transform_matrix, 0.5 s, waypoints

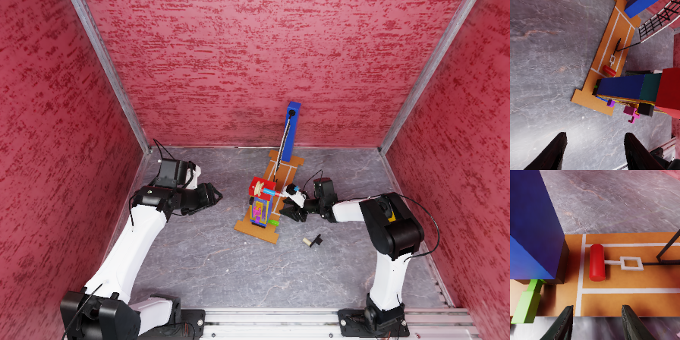R 390 -65 43, 30 80 -53, 93 -36 -2, 43. L 302 190 227, 47 -48 -74, 3 -83 55, 54. Camera -127 61 893, 64 -1 -77, 0 -100 1
right matrix: 0.202 0.933 0.298 0.390 0.485 -0.360 0.797 -0.065 0.851 -0.016 -0.525 0.043; gripper: 0.043
left matrix: 0.884 0.029 0.466 0.302 0.280 -0.832 -0.479 0.190 0.374 0.554 -0.744 0.227; gripper: 0.054

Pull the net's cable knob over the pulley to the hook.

right matrix: 0.185 0.932 0.312 0.394 0.471 -0.363 0.804 -0.053 0.863 -0.002 -0.506 0.044
left matrix: 0.750 -0.298 0.590 0.305 -0.057 -0.918 -0.392 0.235 0.659 0.260 -0.706 0.204; gripper: 0.053
